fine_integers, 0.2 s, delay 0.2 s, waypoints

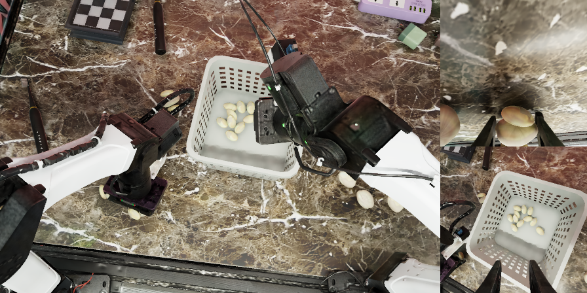R 278 -84 215, 48 29 -83, 18 -96 -23, 29. L 164 159 21, -25 10 -96, -36 -93 0, 40. Camera -10 -7 883, 33 0 -94, -1 -100 -1
27805,-8369,21479,-27630,-1682,-7480,2904,16362,15850,2085,-30134,5655,4128,4045

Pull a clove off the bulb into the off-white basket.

27827,-8362,21403,-27651,-1662,-7527,2920,16310,15703,5073,-31039,5023,3469,0
